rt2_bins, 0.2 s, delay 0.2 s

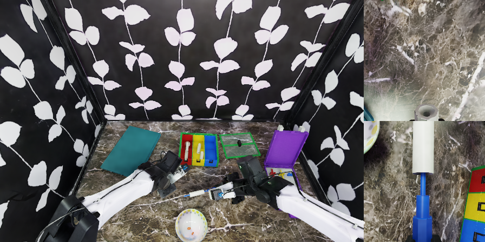R 254 -73 126, 27 63 -72, 85 20 49, 14. L 286 143 96, 36 -1 -93, -80 -52 -30, 17. Camera -60 57 836, 70 2 -72, 2 -100 -1

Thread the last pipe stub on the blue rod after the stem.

0 128 128 128 128 128 128 255 112 122 139 151 89 111 255
